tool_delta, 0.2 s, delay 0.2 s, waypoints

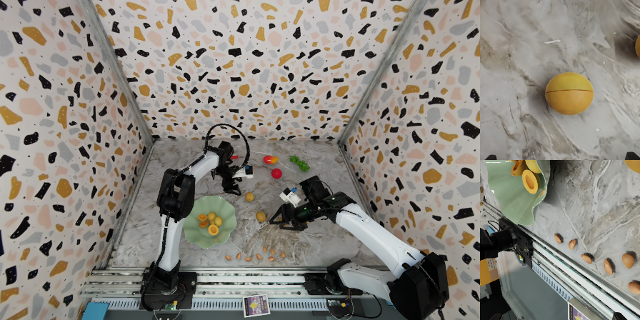R 148 711 300, -75 65 -7, 65 76 3, 65. L 7 793 513, 55 83 -12, -6 -10 -99, 77. Camera 876, 1 76 65, 100 -1 0

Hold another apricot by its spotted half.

R500500500499501500501 L499506505497501500501
